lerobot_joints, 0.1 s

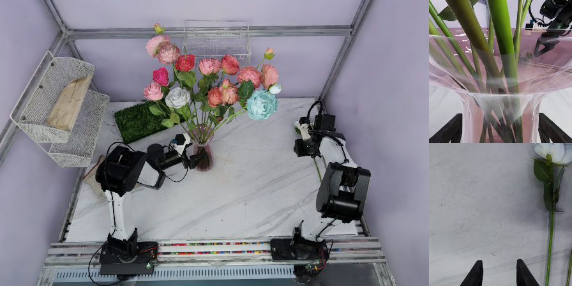R joints -15 92 62 -35 -14 -19, 371 -358 106, 45 12 -88, 14 -99 -7, 33. L joints -18 116 37 79 47 0, 370 51 133, 42 -91 -1, -91 -42 1, 77. Camera -194 -6 994, 56 0 -83, -2 -100 -1
{"right_j1.pos": -15.1, "right_j2.pos": 91.7, "right_j3.pos": 62.3, "right_j4.pos": -35.3, "right_j5.pos": -13.7, "right_j6.pos": -19.1, "right_grip.pos": 35, "left_j1.pos": -18.0, "left_j2.pos": 116.0, "left_j3.pos": 36.9, "left_j4.pos": 78.6, "left_j5.pos": 46.5, "left_j6.pos": 0.5, "left_grip.pos": 82}

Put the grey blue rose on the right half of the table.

{"right_j1.pos": -10.1, "right_j2.pos": 82.4, "right_j3.pos": 52.2, "right_j4.pos": -24.1, "right_j5.pos": -16.7, "right_j6.pos": -11.4, "right_grip.pos": 35, "left_j1.pos": -18.0, "left_j2.pos": 116.0, "left_j3.pos": 36.9, "left_j4.pos": 78.6, "left_j5.pos": 46.5, "left_j6.pos": 0.5, "left_grip.pos": 74}
